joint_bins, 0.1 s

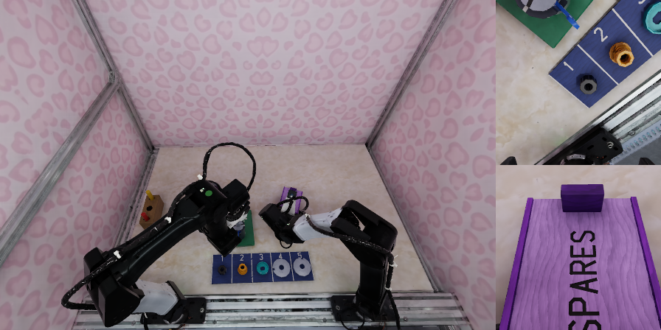R joints 48 111 52 -1 49 54, 348 -101 35, 78 -25 -58, -32 -95 -1, 91. L joints -46 79 78 -89 0 -1, 153 148 203, 0 0 -100, -70 -71 0, 78. Camera -115 61 884, 64 0 -77, -1 -100 -1

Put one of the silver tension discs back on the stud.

129 125 129 122 129 130 255 128 128 128 128 128 128 218
